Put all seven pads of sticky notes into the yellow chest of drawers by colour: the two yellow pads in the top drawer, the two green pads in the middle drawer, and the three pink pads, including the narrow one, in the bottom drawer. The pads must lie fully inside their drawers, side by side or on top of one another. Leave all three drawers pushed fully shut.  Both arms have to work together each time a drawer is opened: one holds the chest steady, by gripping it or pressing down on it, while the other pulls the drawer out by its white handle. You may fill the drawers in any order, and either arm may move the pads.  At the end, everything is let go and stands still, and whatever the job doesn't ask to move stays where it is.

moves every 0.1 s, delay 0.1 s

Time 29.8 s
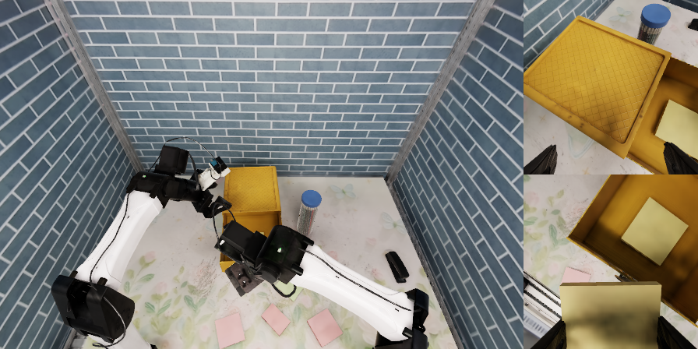C547 R492659315479593531580498560074 L469653369562568539554499416093

R498490541501501504490 L475505534503484498500
R496493542501501504490 L475506533502484498500
R496495527500499503490 L481505525502488499500
R492499526500499504490 L484505520501490500500
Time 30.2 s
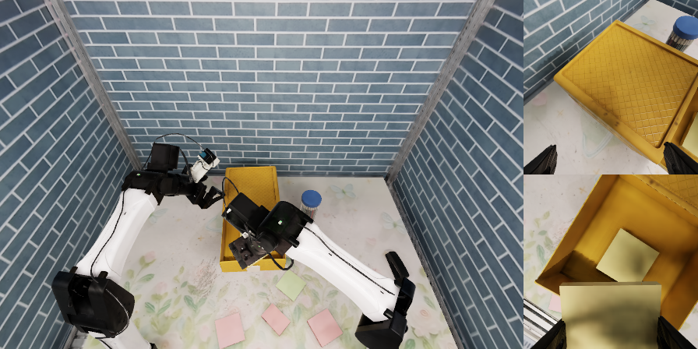C547 R492658330479592534583498556074 L462653377558565549565498424093

R491504528500500505490 L487506517501492500500
R490505531501501505490 L487505516501492500500
R488514532501502505490 L489505513501494501500
R485520527501501505490 L492504510501495501500
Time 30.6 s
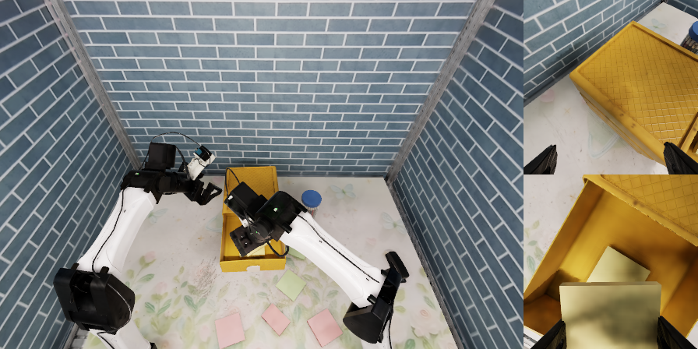C547 R492662338481592533584498555074 L459654381556565552569497428093

R486516519501500506490 L495503508501496501500
R488520514500500504490 L495503507501496501500
R490521512500500504490 L495503507501496501500
R492521508499500504490 L495504507500497501500
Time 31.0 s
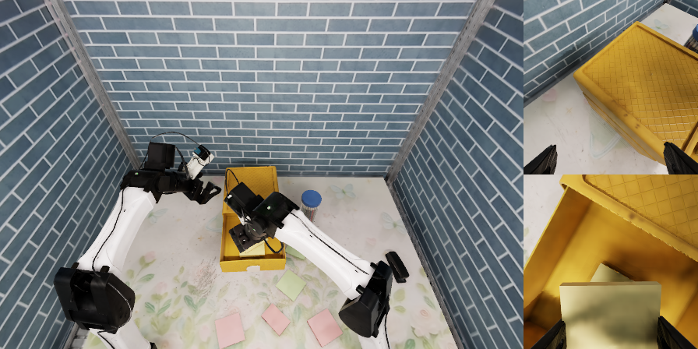C547 R490670343481592533585498553074 L459654381556564553570498429093

R495520504499500503490 L496504505500497501500
R496509502500500504514 L497504504
R496500501500500504514 L498502502
R496491502501500505510
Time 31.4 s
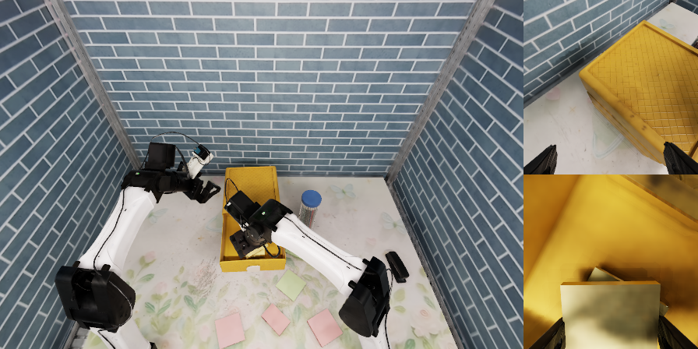C547 R491679344484594530585497553081 L458655383554565554572498431093

R496489501501500505500
R497489501501500505500
R497489501501500505500
R500483499500500504500
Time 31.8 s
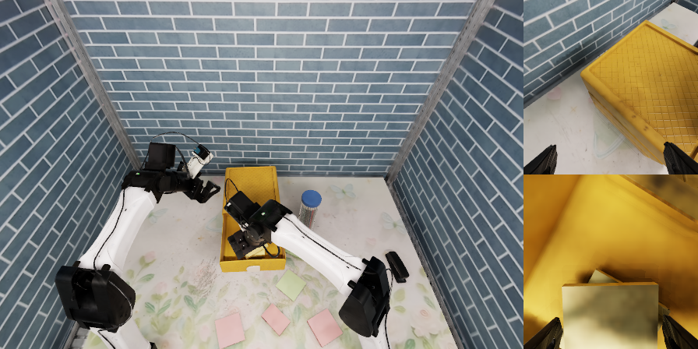C547 R490679344484594531585497553086 L457655383553565555572499431093

R503477496499500502500
R504464495502501504500
R503454494505501505500
R505455484507502507475 L507499504500497500500
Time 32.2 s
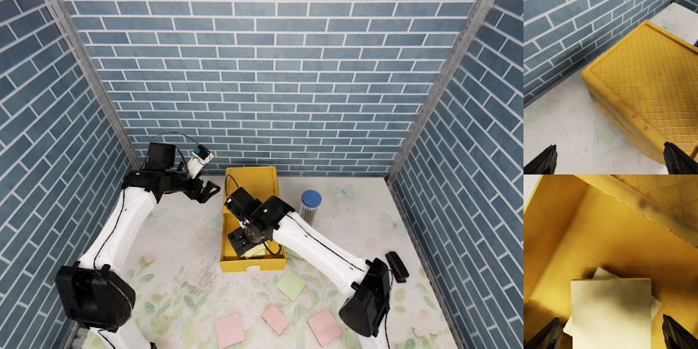C547 R490674344482593532585498553086 L457655383553565555572499431093

R507450476510502509475 L514499508500493500500
R508452475510503509487 L516499510500492500500
R505458469511502510460 L526498512501492499500
R503469466510502509460 L530496514502491499500
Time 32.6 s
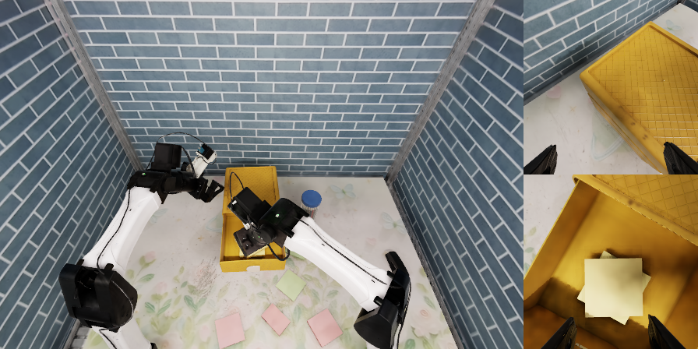C547 R492663337477590538585499553053 L461656384550566556576498435093

R504480463509502508460 L533493515503490499500
R501485462509502509478 L537491517503489499500
R500489463510503510491 L538489518504487499500
R500491470509503510500 L532489517504488499500
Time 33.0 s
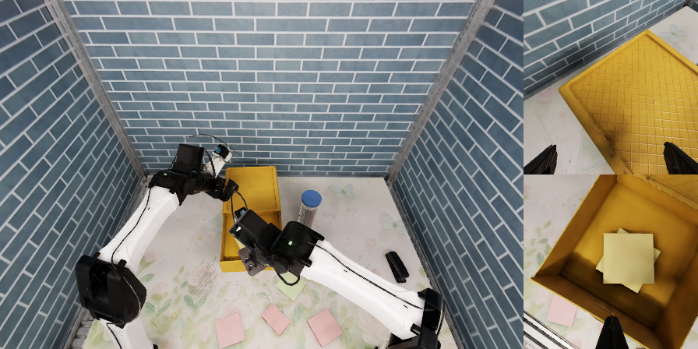C547 R494661324474586543584498555000 L472658387546567559580497440093

R497500475509503511500 L530492516504488499500
R496506480509504511500 L527493515504489498500
R496505486507504510500 L520492513504491498500
R493504493507504510500 L516491510504493499500
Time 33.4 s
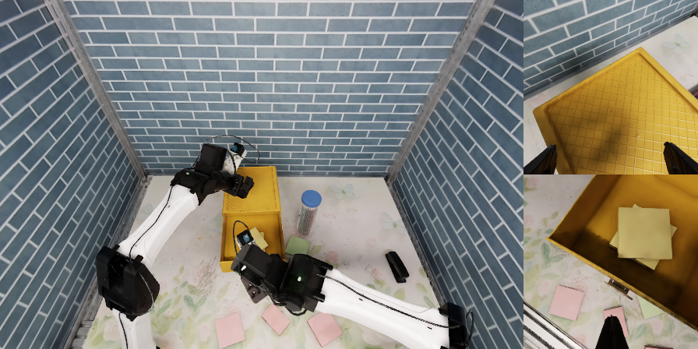C547 R495666313471583547583497556000 L483659390542566562585497447093

R492502500506504510500 L512490508504495499500
R494505500506504509500 L511488507504496499500
R494503499505503508500 L511490506504497499500
R494497500505502508500 L509490505504498499500
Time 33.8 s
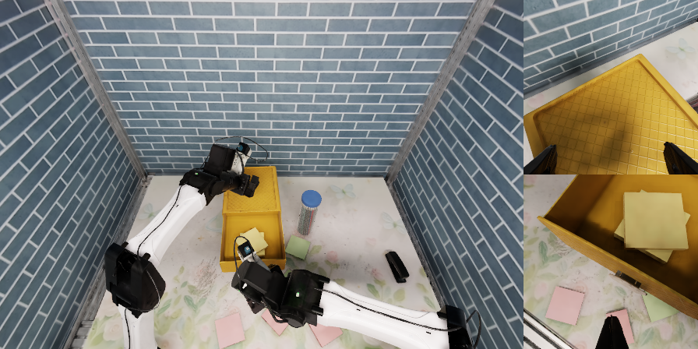C547 R494673311470581550584497555000 L486660391539566565587497451093

R495494501504502508500 L507491504503498499500
R496493502504502507500 L505489503504499499500
R497494501503502506500 L505489503504499499500
R498496501503502505500 L505489503503500499500
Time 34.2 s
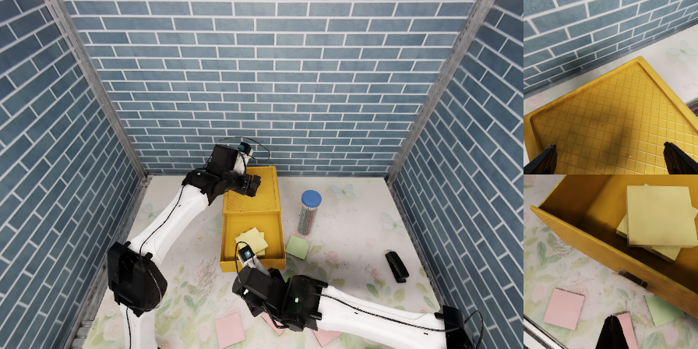C547 R494676311469580552584498554000 L487660392538565565588497452093

R498496501503502505500 L505490502503500499500
R499497500503502505500 L504491502
R498494500503501505500 L503495500
R497491500502501505500 L501497500
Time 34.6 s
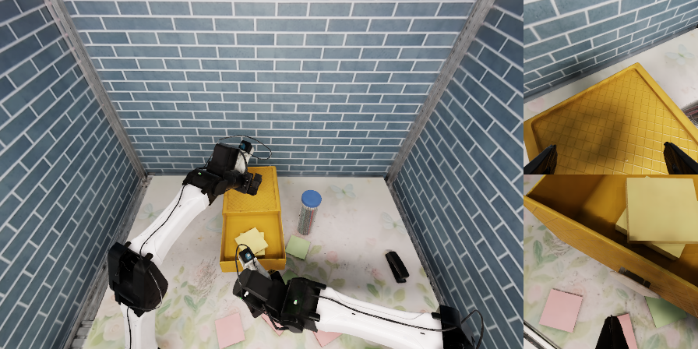C547 R494679311469579552584497554000 L488658392539564567588497452093

R497488500502501506500 L500497501
R497487500502501505500 L500497501
R497488500502501505500 L500498501
R498488500502501505500
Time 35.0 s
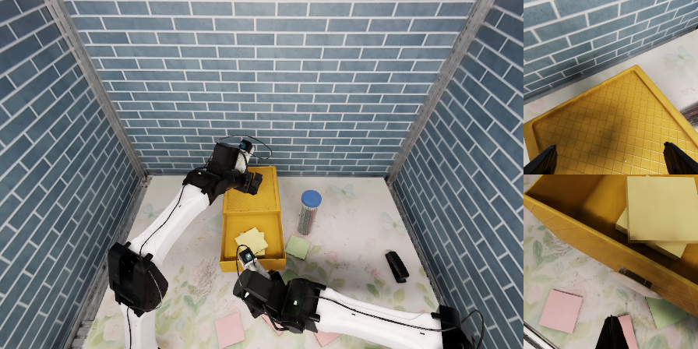C547 R494679311469579552584498554000 L489657392539563567588498452093

R498489500502501505500
R498492500502501503500
R499497500 L499502500
hold
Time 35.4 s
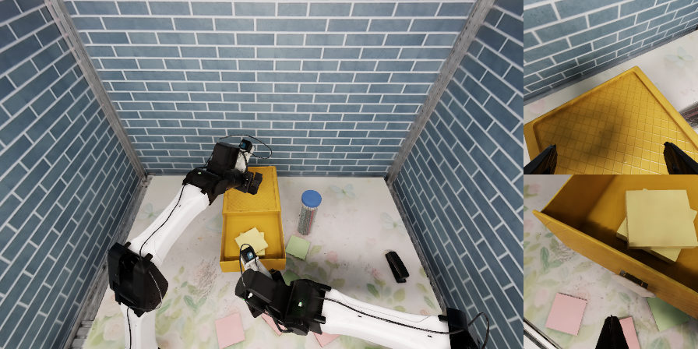C547 R494676311465577554585500553000 L489657393539563567588498452093

hold
hold
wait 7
R497499508503503502500
R494496517506505504500
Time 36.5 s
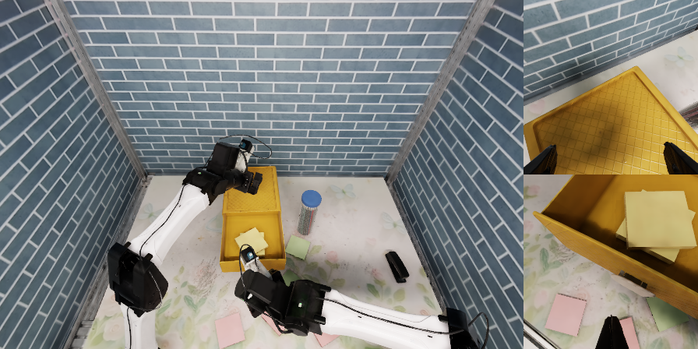C547 R494675311466576555585500553000 L489657393539563567588498452093

R492495525508507506500
R493495530509508507500
R495496536510510507500
R497495541512511507500
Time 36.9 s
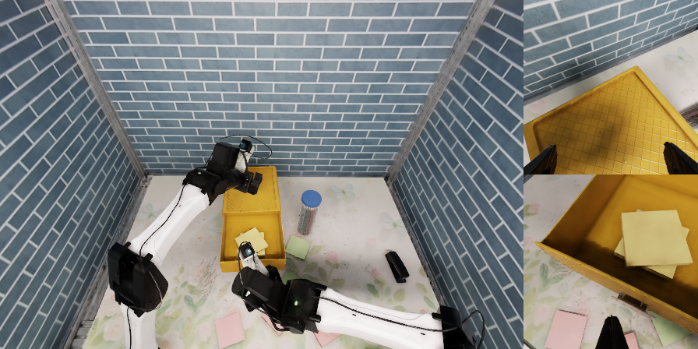C547 R491674317465571562587501549000 L489657392539563567588498452093

R497496546514512507500
R498496551516513508500
R499495545514511506500
R500495546514512505500
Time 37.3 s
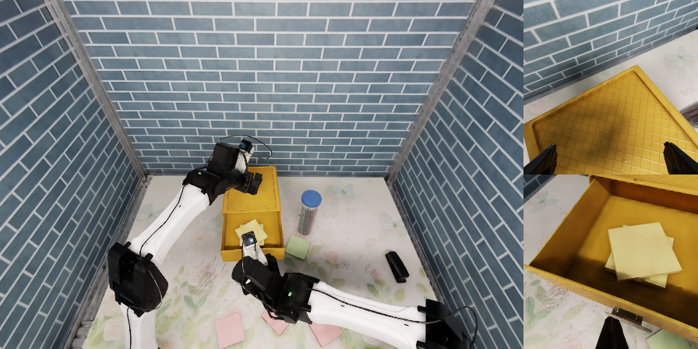C547 R490675328468561573592502539000 L489658392539563567588498452093

R500495548515513505500
R501496541513511504500
R502496542513511504500
R503495539512510503500
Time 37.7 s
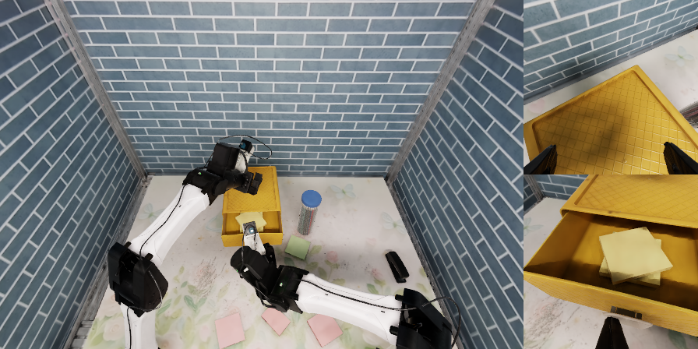C547 R490676340475552582596501529000 L489658392539563567588498452093

R503495539512510503500
R503494530510508502500
R502492526509507502500
R502490524508506503500
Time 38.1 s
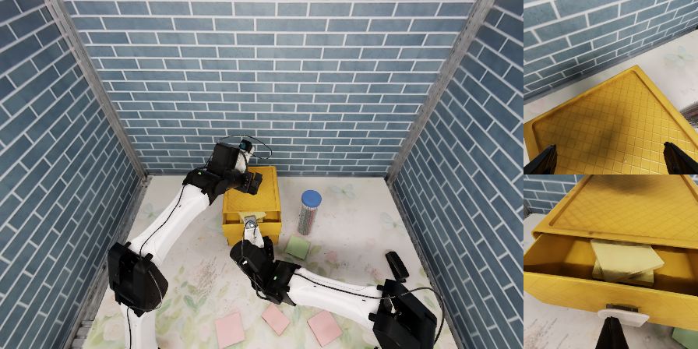C547 R490677349481544588598500521000 L489658392539563567588498452093

R502490525508506503500
R502490524507505502500
R501490520507504502500
R501491518506504502500
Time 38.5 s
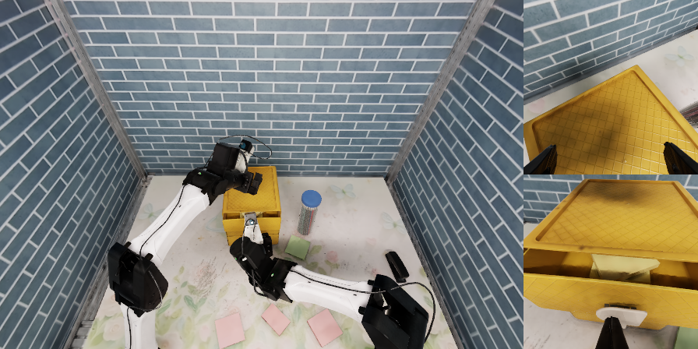C547 R490677353484540590599500517000 L489658392539563567588498452093

R501491518506504502500
R502492519505504501500
R502493518505504501500
R502493514504503501500
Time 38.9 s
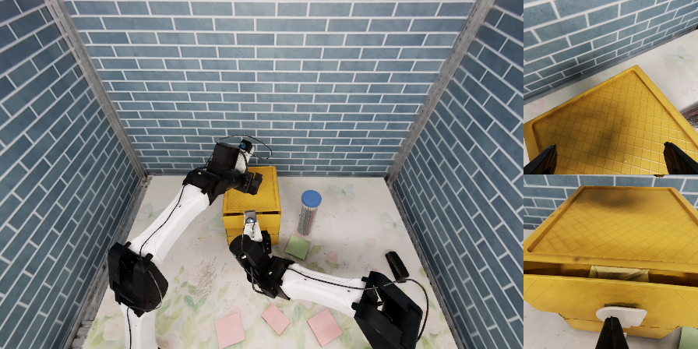C547 R490677356486537592599500515000 L489658392539563567588498452093

R502493511503502501500
R502492510502502501500
R502493509
R502493509
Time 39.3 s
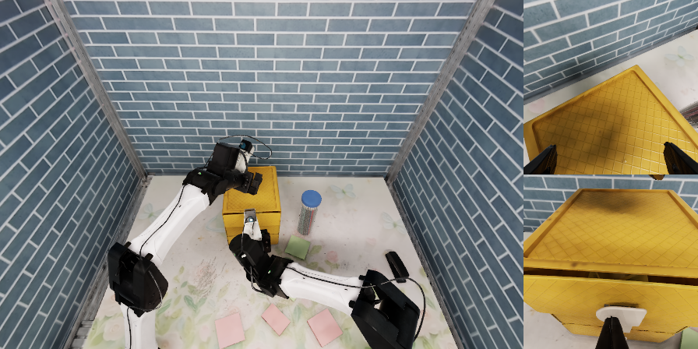C547 R490677357487536593599500514000 L489658392539563567588498452093

R503495508
R503495507
R502496505
R500498502
